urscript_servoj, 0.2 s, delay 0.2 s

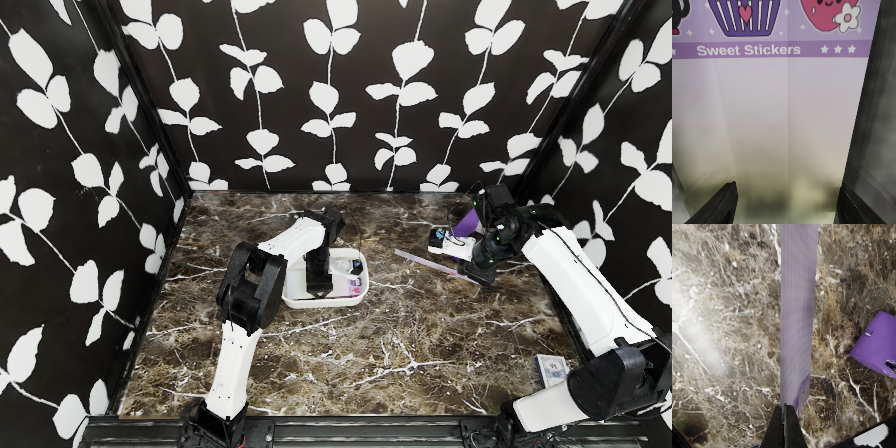R joints 14 87 88 -78 -5 -53, 296 -216 212, 20 15 -97, 91 -41 12, 1. L joints -25 127 100 -67 2 60, 360 114 29, -9 -2 -100, -99 -6 9, 66. Camera -119 87 878, 64 -2 -77, -1 -100 2
servoj([0.2419, 1.5142, 1.5389, -1.3566, -0.0870, -0.9183]) # right
rq_move(252) # right
servoj([-0.4445, 2.2094, 1.7429, -1.1682, 0.0321, 1.0415]) # left
rq_move(74) # left

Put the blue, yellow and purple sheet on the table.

rq_move(255) # right
servoj([-0.4493, 2.2313, 1.7602, -1.2050, 0.0276, 1.0382]) # left
rq_move(134) # left
